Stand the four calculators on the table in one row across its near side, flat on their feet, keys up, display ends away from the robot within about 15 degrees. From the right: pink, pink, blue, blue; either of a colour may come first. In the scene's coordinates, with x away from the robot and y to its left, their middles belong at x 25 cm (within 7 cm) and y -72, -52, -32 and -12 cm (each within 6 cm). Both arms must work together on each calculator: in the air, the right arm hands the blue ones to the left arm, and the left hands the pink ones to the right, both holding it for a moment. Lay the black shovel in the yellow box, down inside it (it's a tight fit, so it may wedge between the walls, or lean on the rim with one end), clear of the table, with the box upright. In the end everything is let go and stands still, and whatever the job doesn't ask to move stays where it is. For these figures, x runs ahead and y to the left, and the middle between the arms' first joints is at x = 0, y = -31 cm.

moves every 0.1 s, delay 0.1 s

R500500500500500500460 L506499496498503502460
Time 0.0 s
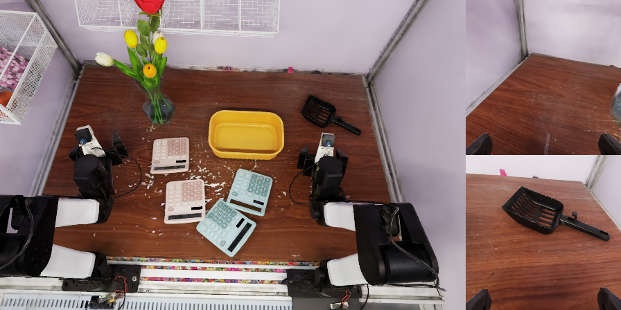C564 R574695352523539589597486481092 L403684355470519594595499530092

R500500500500500500460 L512497491497507505460
R500500500500500500474 L522496482494512509472
R500500500500500500493 L531495477492517512493
L536499474490520514500
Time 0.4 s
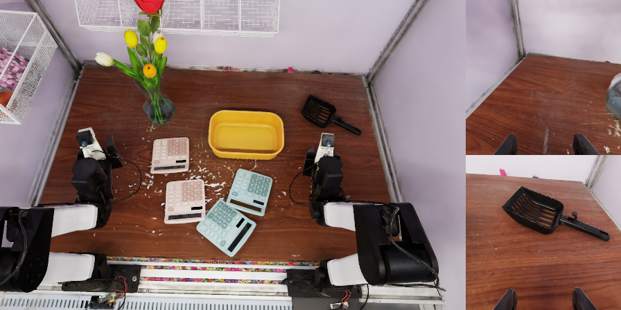C564 R574695352523539589597486481048 L406682351475519595597504525048

L536505473489521516500
L535514472487521517500
L535518471486522517500
L535518471486522518500
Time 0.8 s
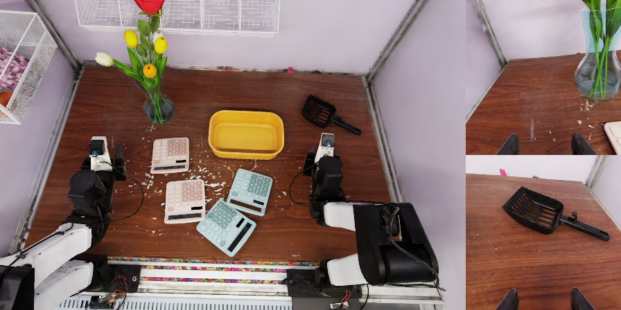C564 R574695352523539589597486481046 L416679343491520598598518505047

L535518470486522518500
L534521469486522518500
L532525468485522518500
L531526467485522518500
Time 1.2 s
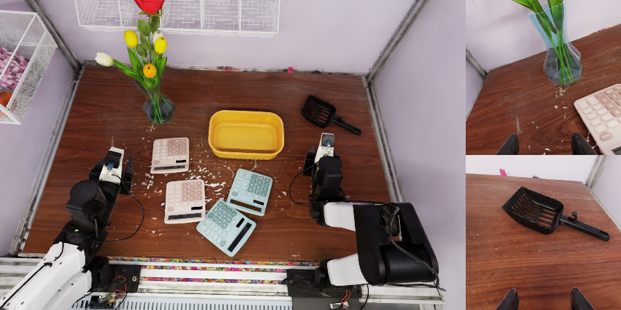C564 R574695352523539589597486481046 L426678335509525596593533483047

L530526466485522518500
L529522465486522518500
L527519464487522518500
L525512464489522517500
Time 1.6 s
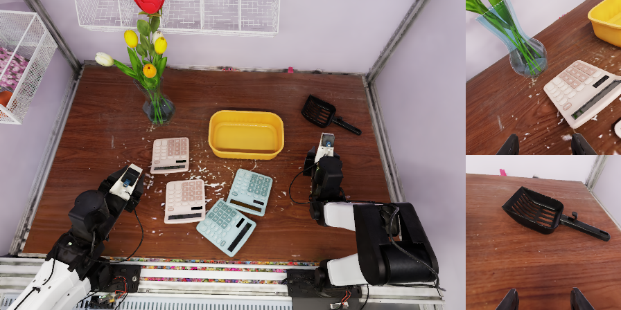C564 R574695352523539589597486481046 L436682325525536590580545460047

L522506464491522517500
L520506463491522516500
L518506462492522516500
L516508461492522516500
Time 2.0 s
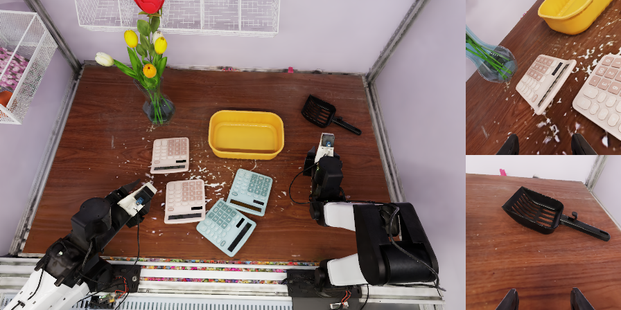C564 R574695352523539589597486481046 L444684314538547579560552440047

L515509461492522515500
L512511463494521515500
L509512468495519513500
L505509476497514511500
